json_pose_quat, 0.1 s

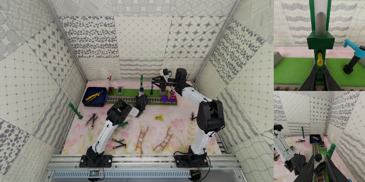R 448 -75 299, 21 97 -8, 97 -20 10, 30. L 533 4 74, 99 -1 -11, -1 -100 0, 16. Camera -135 44 878, 64 0 -76, 0 -100 0
{"right": {"position": [0.448, -0.075, 0.299], "rotation": [0.398, -0.546, -0.490, -0.550], "gripper": 0.030}, "left": {"position": [0.533, 0.004, 0.074], "rotation": [0.004, 0.743, -0.002, 0.669], "gripper": 0.016}}

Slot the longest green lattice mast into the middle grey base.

{"right": {"position": [0.449, -0.075, 0.297], "rotation": [0.399, -0.550, -0.488, -0.548]}, "left": {"position": [0.534, 0.004, 0.063], "rotation": [0.004, 0.745, -0.002, 0.667], "gripper": 0.000}}
